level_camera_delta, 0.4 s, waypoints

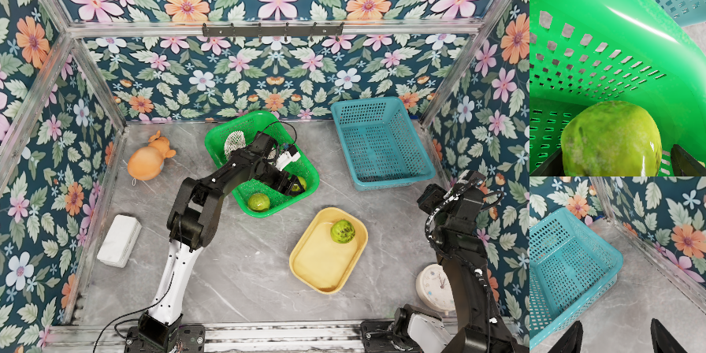R 467 771 419, 32 53 79, 83 25 -50, 57. L 88 914 525, 74 68 -2, 51 -57 -64, 85. Camera 965, 0 85 53, 100 0 0

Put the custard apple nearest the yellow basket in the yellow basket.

R500500500500500500501 L507508512505497498501
